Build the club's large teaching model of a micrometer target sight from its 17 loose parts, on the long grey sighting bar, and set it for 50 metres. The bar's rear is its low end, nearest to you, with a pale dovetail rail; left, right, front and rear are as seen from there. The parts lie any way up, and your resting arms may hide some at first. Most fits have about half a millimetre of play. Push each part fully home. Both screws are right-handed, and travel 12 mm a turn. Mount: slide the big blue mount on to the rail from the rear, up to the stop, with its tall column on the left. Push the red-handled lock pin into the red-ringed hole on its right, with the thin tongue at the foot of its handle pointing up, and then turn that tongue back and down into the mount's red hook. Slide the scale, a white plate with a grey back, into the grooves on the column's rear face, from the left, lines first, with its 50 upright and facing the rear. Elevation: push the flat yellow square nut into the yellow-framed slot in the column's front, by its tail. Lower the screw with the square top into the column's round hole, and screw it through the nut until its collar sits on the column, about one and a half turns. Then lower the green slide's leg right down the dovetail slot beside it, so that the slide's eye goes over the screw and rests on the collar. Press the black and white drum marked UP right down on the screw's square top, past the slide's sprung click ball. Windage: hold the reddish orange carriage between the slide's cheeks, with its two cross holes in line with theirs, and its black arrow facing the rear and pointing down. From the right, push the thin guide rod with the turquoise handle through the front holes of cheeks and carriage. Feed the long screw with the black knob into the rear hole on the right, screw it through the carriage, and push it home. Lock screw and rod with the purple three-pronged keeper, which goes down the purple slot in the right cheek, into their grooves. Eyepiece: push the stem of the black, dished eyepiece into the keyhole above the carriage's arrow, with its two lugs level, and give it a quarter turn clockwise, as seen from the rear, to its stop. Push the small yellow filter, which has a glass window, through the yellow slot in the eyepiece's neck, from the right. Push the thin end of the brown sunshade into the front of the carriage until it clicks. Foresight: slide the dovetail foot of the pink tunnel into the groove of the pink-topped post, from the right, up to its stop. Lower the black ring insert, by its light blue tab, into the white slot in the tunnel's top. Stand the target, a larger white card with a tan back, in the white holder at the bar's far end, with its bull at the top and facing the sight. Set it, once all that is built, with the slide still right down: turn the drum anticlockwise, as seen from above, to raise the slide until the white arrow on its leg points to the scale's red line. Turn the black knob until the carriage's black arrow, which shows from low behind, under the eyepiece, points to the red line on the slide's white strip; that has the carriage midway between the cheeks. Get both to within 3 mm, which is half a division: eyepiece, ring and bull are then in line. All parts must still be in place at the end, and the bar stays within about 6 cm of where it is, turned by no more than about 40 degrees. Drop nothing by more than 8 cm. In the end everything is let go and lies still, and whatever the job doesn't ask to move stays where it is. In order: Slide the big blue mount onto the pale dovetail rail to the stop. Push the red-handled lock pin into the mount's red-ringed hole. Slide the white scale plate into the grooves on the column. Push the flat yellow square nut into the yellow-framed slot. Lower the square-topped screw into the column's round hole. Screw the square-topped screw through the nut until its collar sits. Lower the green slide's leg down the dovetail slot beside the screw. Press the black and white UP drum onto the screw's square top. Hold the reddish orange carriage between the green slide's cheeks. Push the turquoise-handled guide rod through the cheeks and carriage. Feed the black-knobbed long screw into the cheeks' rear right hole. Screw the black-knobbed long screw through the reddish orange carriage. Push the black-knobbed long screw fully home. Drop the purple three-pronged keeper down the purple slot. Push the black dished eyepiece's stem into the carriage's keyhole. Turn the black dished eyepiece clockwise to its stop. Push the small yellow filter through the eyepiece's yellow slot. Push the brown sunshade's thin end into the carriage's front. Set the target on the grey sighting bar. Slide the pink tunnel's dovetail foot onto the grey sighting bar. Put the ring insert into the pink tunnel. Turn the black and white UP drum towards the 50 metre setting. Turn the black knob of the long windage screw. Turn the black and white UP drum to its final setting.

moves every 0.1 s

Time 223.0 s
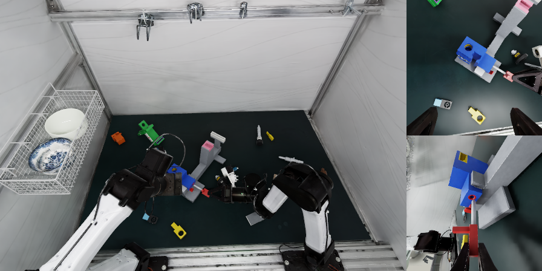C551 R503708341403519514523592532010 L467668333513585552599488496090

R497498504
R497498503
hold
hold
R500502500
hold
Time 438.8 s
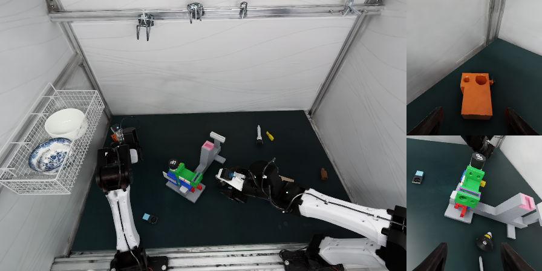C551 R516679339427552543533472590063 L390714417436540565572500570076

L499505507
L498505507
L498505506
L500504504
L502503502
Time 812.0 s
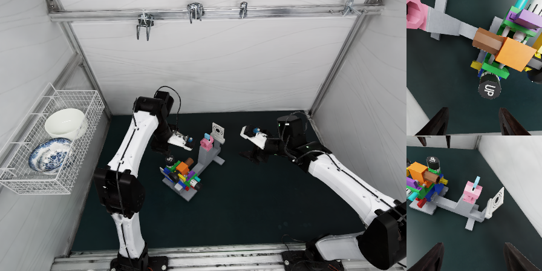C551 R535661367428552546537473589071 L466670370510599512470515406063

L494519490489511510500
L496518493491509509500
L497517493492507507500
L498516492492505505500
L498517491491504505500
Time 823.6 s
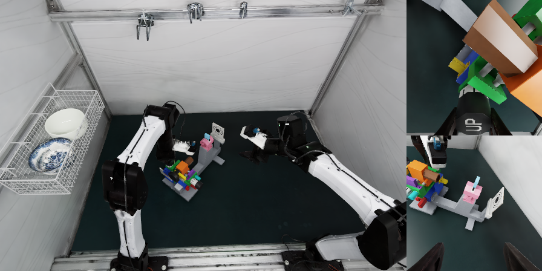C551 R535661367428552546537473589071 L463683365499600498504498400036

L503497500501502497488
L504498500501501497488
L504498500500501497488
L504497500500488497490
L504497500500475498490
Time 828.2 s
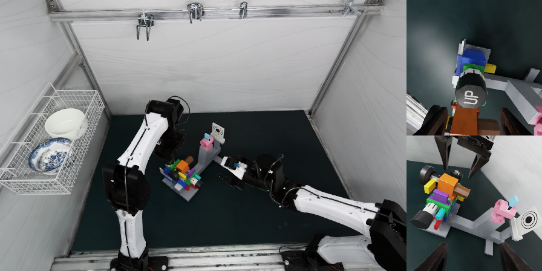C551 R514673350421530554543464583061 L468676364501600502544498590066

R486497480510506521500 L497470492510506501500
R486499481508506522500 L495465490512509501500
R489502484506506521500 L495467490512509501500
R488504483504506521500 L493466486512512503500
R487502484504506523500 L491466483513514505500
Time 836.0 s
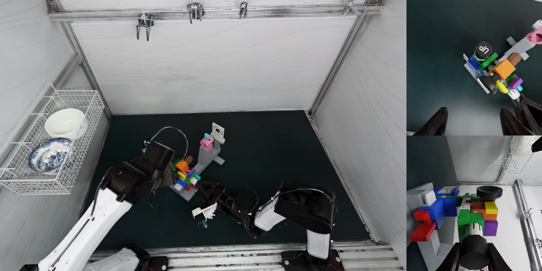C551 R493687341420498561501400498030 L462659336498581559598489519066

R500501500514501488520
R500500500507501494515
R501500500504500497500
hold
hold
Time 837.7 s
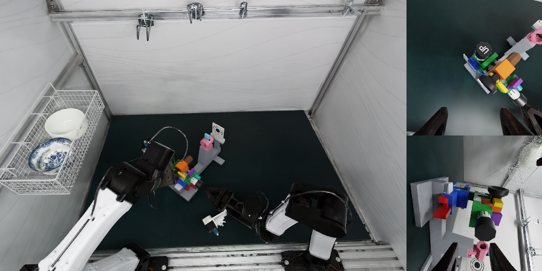C551 R501691336418506557486401491033 L462659336498581559598489519066

R505516500488493497480
R503519499487492496487
R499519500487491496482
R497518501487491496488
R493516503487491496490
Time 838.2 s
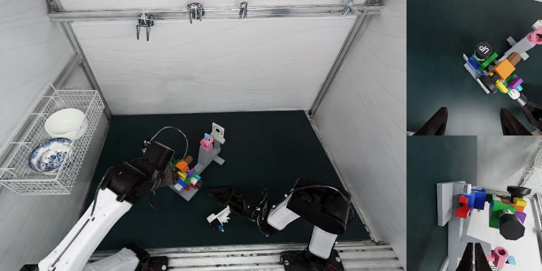C551 R503699339415519550480402503001 L462659336498581559598489519066

R489516504487491497500
R486518506489493497500
R485521506491495497500
R488519503493497498500
R489513502495498499500
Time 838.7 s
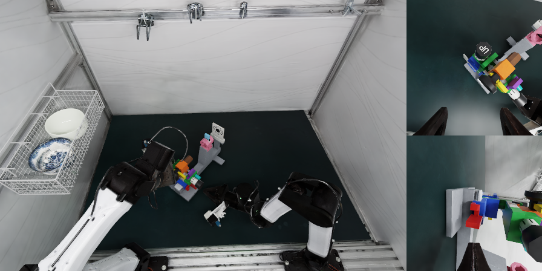C551 R499705342413526543476404510000 L462659336498581559598489519066

R490507503497499500500
R489504505
R490504504
R490504502
R490503501
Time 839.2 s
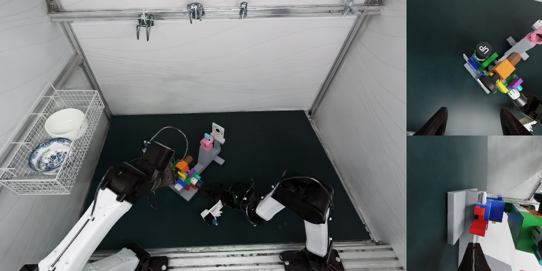C551 R496707344413527542475404510000 L462659336498581559598489519066

R489502501
R490502502
R493502501
R495502499
R497502498
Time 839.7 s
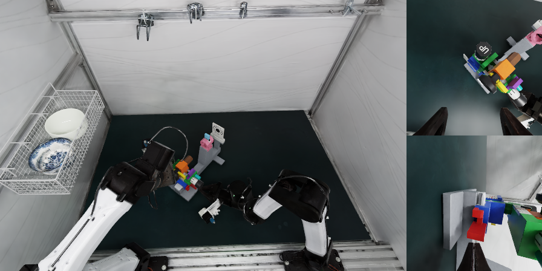C551 R494707345413526542476403510000 L462659336498581559598489519066

R497502498
R497502498
R497502498
R497502498
R497501498
R498501498
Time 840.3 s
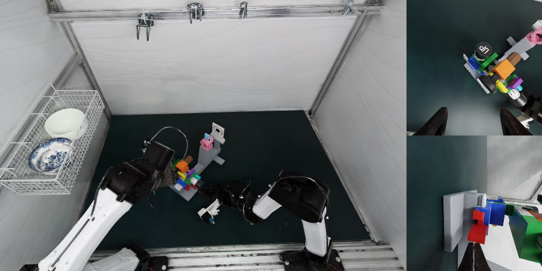C551 R493707345413527541476404512000 L462659336498581559598489519066

hold
hold
hold
hold
hold
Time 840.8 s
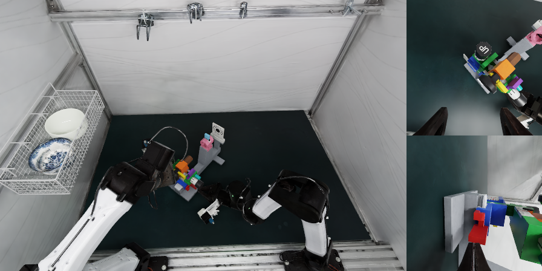C551 R493708345413527542476404512000 L462659336498581559598489519066

hold
R498500502
R495500504501499501500
R494500505
R494500505
R495498504
R496498504
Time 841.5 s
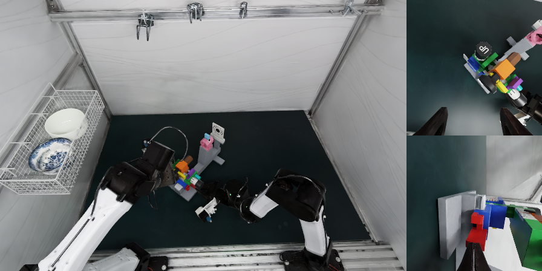C551 R491707346413526542477403512000 L462659336498581559598489519066

R496500503
R497500503
R497500503
R498500503
R498500503
R498500503
R498500503
R498499503
R498499504
R498499503
R498499503
R498499503
R499499504
R498499503
R506498500
R513497497
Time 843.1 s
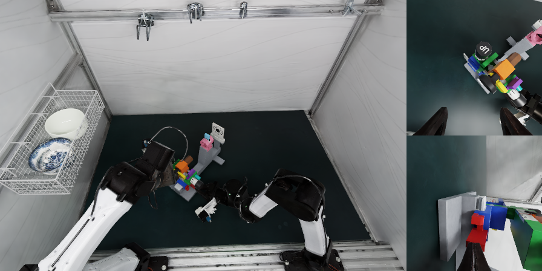C551 R490708346413526541477404512000 L462659336498581559598489519066

R522494491500500500514
R530490485500500500508
R534477485502500502527
R532468488503500504520
R523473492503499504513
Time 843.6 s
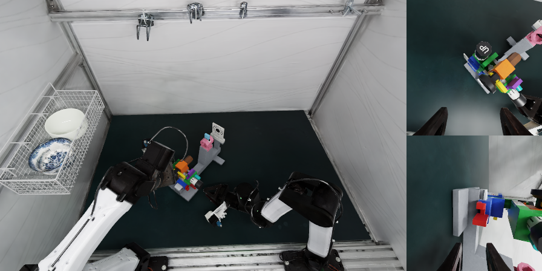C551 R501705341414528542475404513029 L462659336498581559598489519066

R523475491502498502528
R525476488501498501527
R526474487501498500517
R522472489
R514486492
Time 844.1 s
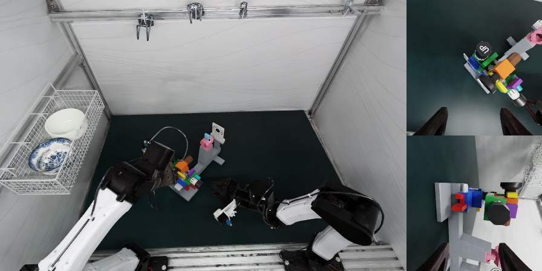C551 R507694339413523542479403511059 L462659336498581559598489519066

R511500493499499497500
R508510494498499496500
R508509495499499497500
R507504496
R506503496
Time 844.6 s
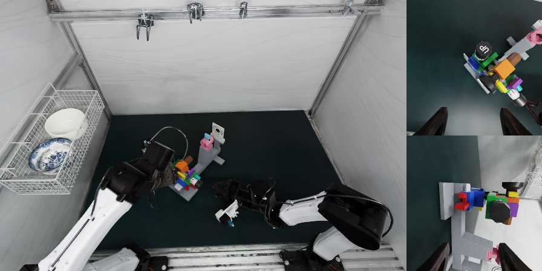C551 R509694338413526542477404513059 L462659336498581559598489519066

R505500497
R502496499
R501495500
R500497500
hold
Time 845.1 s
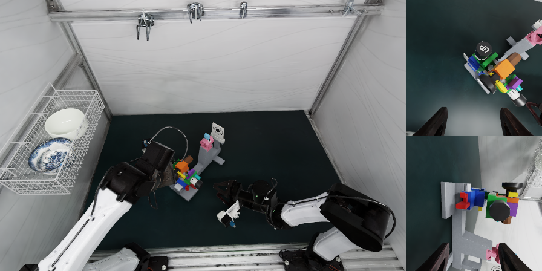C551 R510694337413526541477403512059 L462659336498581559598489519066

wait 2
L501499505498496498500
L501498509495493497500
L504497516491489495500
L505495520488486492500
L505497521486484491500
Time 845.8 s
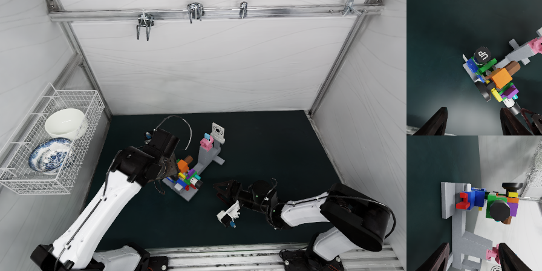C551 R510694337413526541477403512059 L463659341495584553596488527066

L505499520484483490500
L504503517483483490500
L503505516483482490500
L501508513484482491500
L500510512484483492500
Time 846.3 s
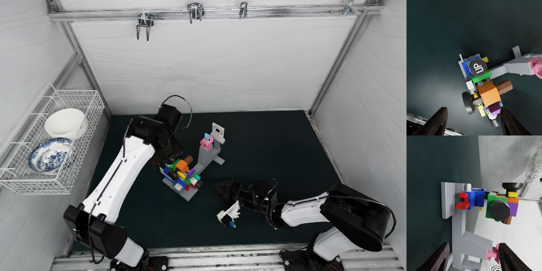C551 R510694337413526541477403512059 L465659354495593536584485551066

L499511510485484492500
L499512510485484492500
L498513509486484493500
L498514509486485494500
L498516510487486494500
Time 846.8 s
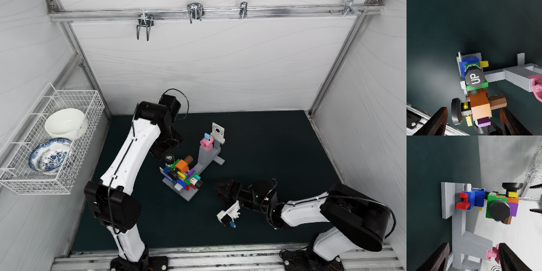C551 R510694337413526541477403512059 L465663361497597523573487567066

L498517511488486494500
L499512505491490495500
L499512503492491496500
L499512501493492496500
L498513503493492497500
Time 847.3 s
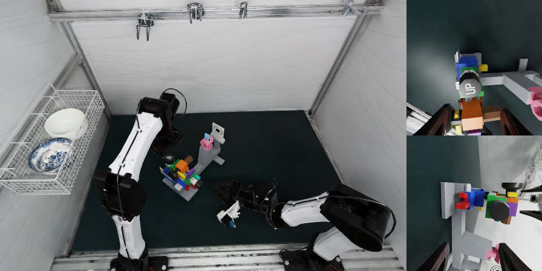C551 R510694337413526541477403511059 L465668365500599514564489576066

L497513503493493497500
L498512501493495498500
L498511498494496499500
L498510496494497499500
L497511495493497499500
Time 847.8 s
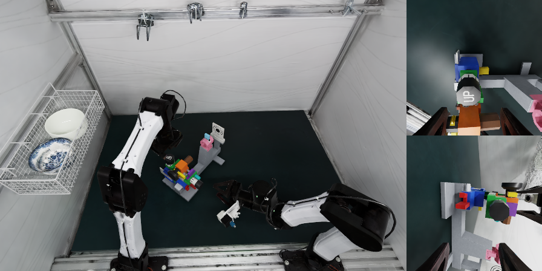C551 R510694337413526541477403511059 L465671366500599510560492579066

L497513495492497499500
L496512495493497500500
L497510494494497500500
L497508494495498500500
L497507494495498500500
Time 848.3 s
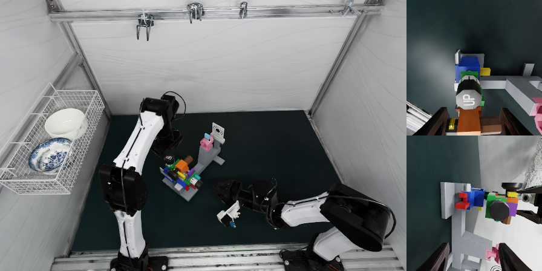C551 R510694337413526541477403511059 L465673367500600508559493580066

L497506494495498500500
L497506494495498500500
L497505495496498499500
L498505496496499500500
L499504497497499500500
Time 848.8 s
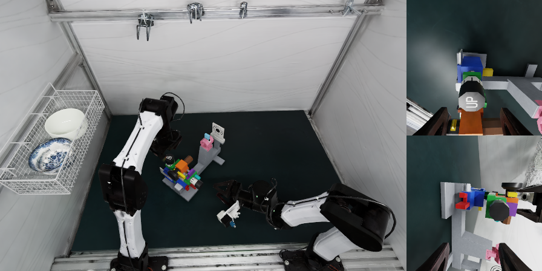C551 R510694337413526541477403511059 L464674366501600505558495581066

L500502498
hold
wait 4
L501502500500502500500
L501506500499503501500
L502509499498504501500
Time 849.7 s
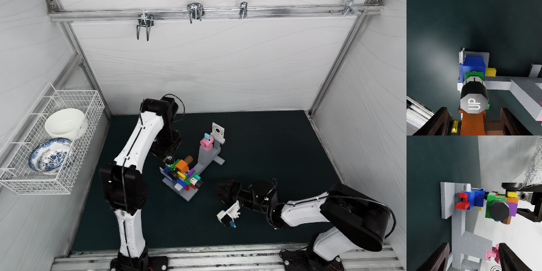C551 R510694337413526541477403511059 L464676365500600503558498582066

L502511500498505501500
L502509502499504501500
L502510503500504501500
L502510504501503501500
L502509503501503501500
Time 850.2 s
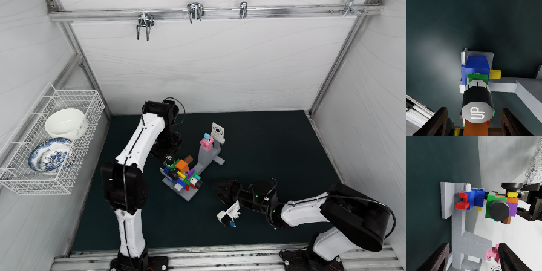C551 R510694337413526541477403511059 L464679364500600500559500581066

L502507504502503500500
L501507505503502500500
L501505504503502500500
L502501504503502500500
L502496504504502500500
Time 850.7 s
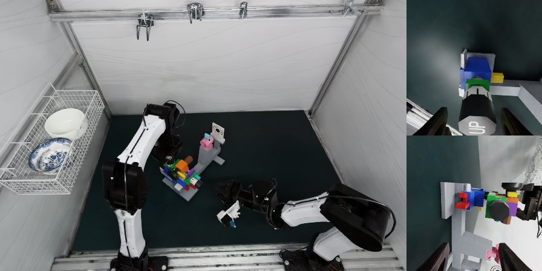C551 R510694337413526541477403511059 L464682364499600499559501581066

L502496504503502500500
L501496503503502500500
L501496503503502500500
L501496503503502500500
L500496502502502500500
L500496501
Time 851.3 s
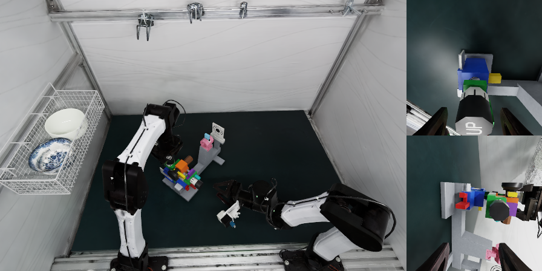C551 R510694337413526541477403511059 L464682365500600500560500580066

L499496501
L499496501
L499496501
L500496500
L500496500
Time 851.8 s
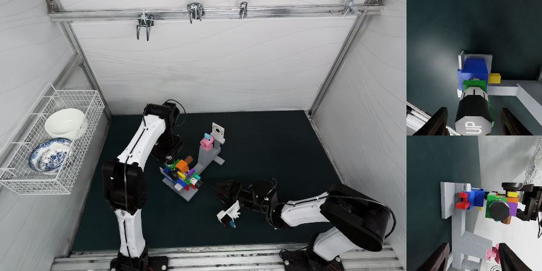C551 R510694337413526541477403512059 L464682365500600501561500579066

L500497500
hold
hold
hold
hold
hold
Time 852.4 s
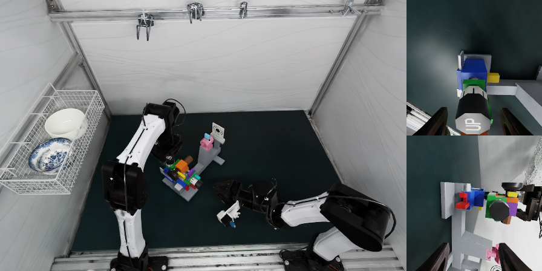C551 R510694337413526541477403512059 L464681365500600501561499579066

L500500499500500500460
L500500499500500500460
L500501499500500500477
L500501499500499500489
L500501500500500500488
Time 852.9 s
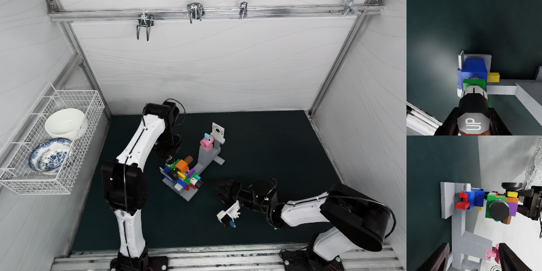C551 R510694337413526541477403512059 L464681365500600502561499579036

L500502500500500500488
hold
L500502500
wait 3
L500500500500487500490
L500500500500475500490
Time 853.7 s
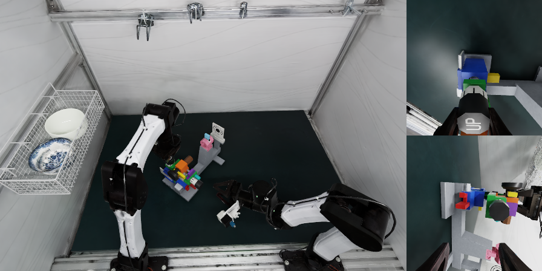C551 R510694337413526541477403512059 L464681365500600502559499580036

L500500500500457499490
L500500500500444499490
L500500500500445499490
L500500500500451499490
L501500501500467499519
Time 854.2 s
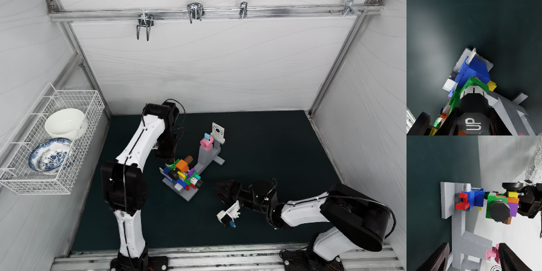C551 R510694337413526541477403512059 L464681365499600501506499600038

L501501501500479500519
L501501501500489500514
L500501501500494500500
L501501501500497500500
L501501500
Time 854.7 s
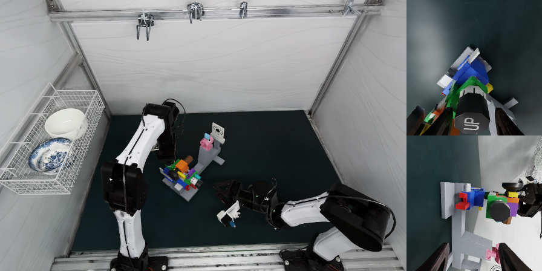C551 R510694337413526541477403512059 L464681365499600502493498600053

hold
hold
hold
hold
L500501500499500500512
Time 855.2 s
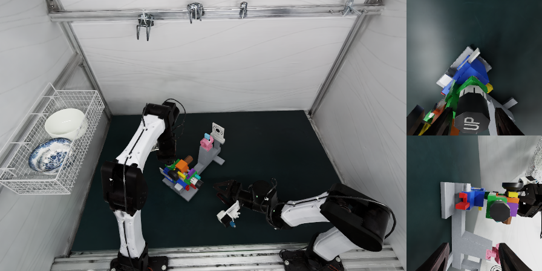C551 R510694337413526541477403512059 L464681365499600502492498600056

L500501500499500500512
L500501500499500500507
hold
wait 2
L495497500
L491493500
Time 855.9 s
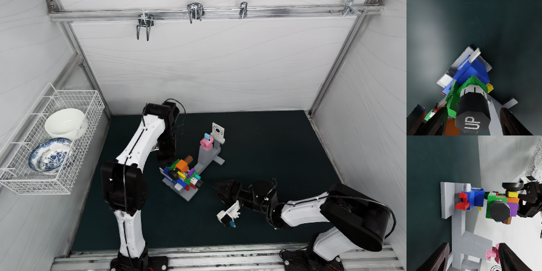C551 R510694337413526541477403512059 L464680365499600502492498600065

L489488500500500500500
L488485499501500500500
L490476499505500499500
L494468499509501498500
L496464499511501497500
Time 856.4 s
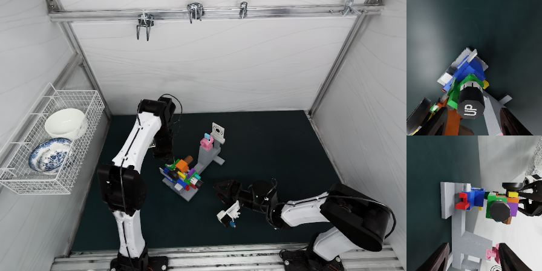C551 R510694337413526541477403512059 L462676366499600504491496600065

L496463499512501497500
L496474499508501498500
L497486499504501499500
L497494500
L497497500
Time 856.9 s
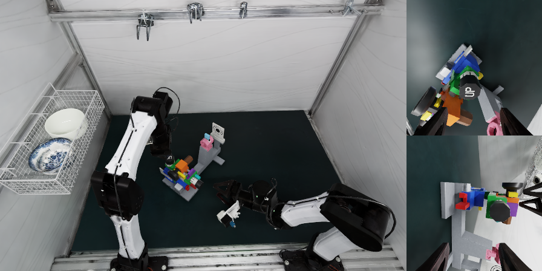C551 R510694337413526541477403512059 L462667365501599513492487599065

L497497501
L497496502
L498496502
L499497501
L500498500
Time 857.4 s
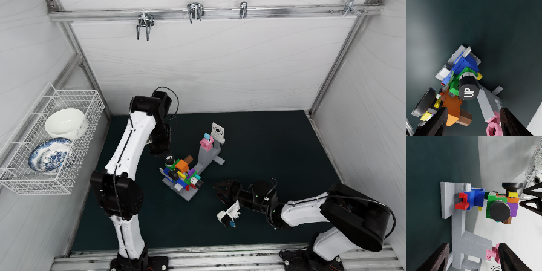C551 R510694337413526541477403512059 L461667365501599514492487599065

hold
hold
hold
hold
hold
hold
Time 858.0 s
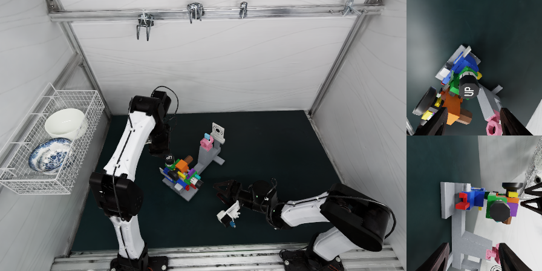C551 R510694337413526541477403512059 L461666365501599514493486599065

hold
hold
hold
hold
hold
hold
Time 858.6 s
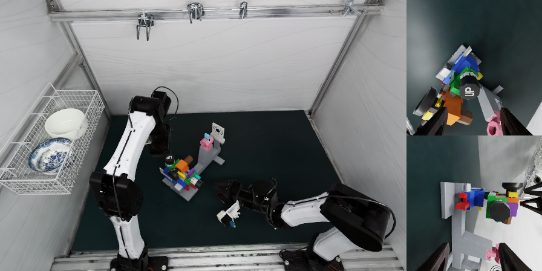C551 R510694337413526541477403512059 L461666365501599514493486599065

done
